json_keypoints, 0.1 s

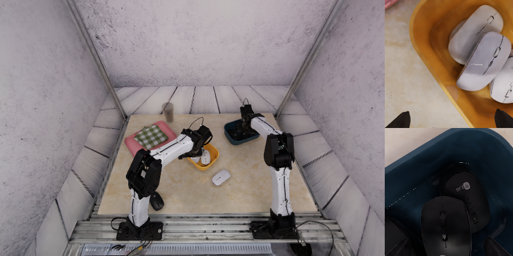R 563 -287 65, 45 -22 -87, -26 -96 11, 73. L 349 78 114, 32 12 -94, 17 -98 -7, 85. Camera -124 63 885, 65 0 -76, -1 -100 -1
{"right": {"points": [509.0, -261.2, 169.4, 574.7, -242.8, 60.3, 550.5, -332.1, 70.3]}, "left": {"points": [309.8, 63.2, 227.0, 357.7, 26.3, 110.8, 339.7, 129.5, 118.1]}}

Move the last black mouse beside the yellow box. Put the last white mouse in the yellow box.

{"right": {"points": [510.3, -264.1, 163.7, 573.6, -249.1, 52.9, 548.5, -336.6, 64.7]}, "left": {"points": [284.4, 86.8, 223.5, 330.1, 51.2, 105.9, 302.4, 153.0, 111.8]}}
